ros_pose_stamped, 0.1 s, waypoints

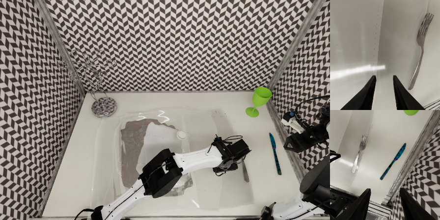R 279 -454 173, 22 10 -97, 43 -90 0, 62. L 250 -203 23, 24 -28 -93, 4 -95 30, 34. Camera -109 67 878, 63 0 -78, 0 -100 0
right_pose: {position: {x: 0.2790, y: -0.4537, z: 0.1735}, orientation: {x: -0.968, y: -0.219, z: -0.119, w: 0.027}}
right_gripper: {position: 0.0623}
left_pose: {position: {x: 0.2495, y: -0.2034, z: 0.0232}, orientation: {x: 0.982, y: 0.037, z: 0.115, w: 0.147}}
left_gripper: {position: 0.0344}

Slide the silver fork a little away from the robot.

right_pose: {position: {x: 0.2791, y: -0.4534, z: 0.1735}, orientation: {x: -0.968, y: -0.221, z: -0.119, w: 0.027}}
right_gripper: {position: 0.0612}
left_pose: {position: {x: 0.2713, y: -0.2257, z: 0.0871}, orientation: {x: 0.959, y: 0.033, z: 0.176, w: 0.220}}
left_gripper: {position: 0.0351}
